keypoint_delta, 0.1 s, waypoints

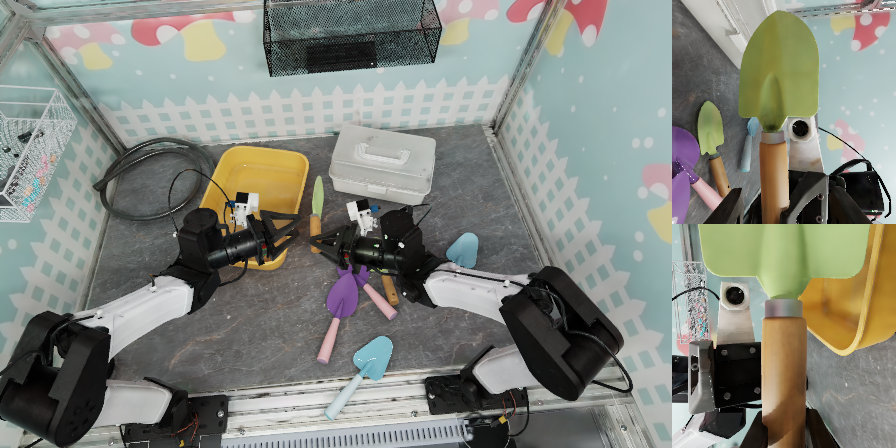R -50 671 362, -94 19 28, 20 98 -2, 22. L -99 654 389, 88 17 45, 17 -98 3, 50. Camera 845, -2 85 52, 100 2 0

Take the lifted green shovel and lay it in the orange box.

R501495500504519499495476501 L500499500500505501501496502
